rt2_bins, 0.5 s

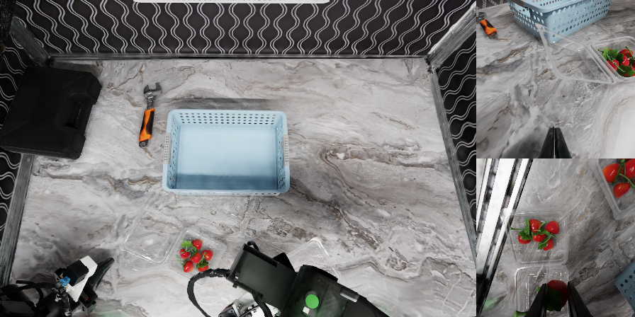R 137 -51 127, 3 6 -100, 89 46 6, 21. L 177 307 45, 66 -59 -48, -67 -74 -1, 0. Camera 179 29 772, 32 -2 -95, -1 -100 2

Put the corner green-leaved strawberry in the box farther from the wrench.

0 117 123 127 122 130 132 211 128 128 128 128 128 128 255
